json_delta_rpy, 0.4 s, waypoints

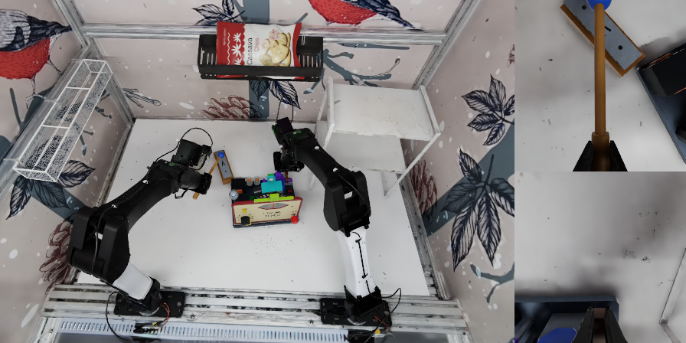R 466 -104 67, 25 2 -97, 12 -99 0, 11. L 366 183 111, 41 -14 -90, -33 -94 0, 13. Camera -108 -19 932, 54 2 -84, 4 -100 0

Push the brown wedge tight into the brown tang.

{"right": {"position": {"x": -16.1, "y": -0.9, "z": -2.1}, "rotation": {"roll": -0.1, "pitch": 2.2, "yaw": 2.5}, "grip": 0.00}, "left": {"position": {"x": 0.1, "y": 0.0, "z": 0.0}, "rotation": {"roll": 0.0, "pitch": 0.0, "yaw": 0.1}, "grip": 0.00}}
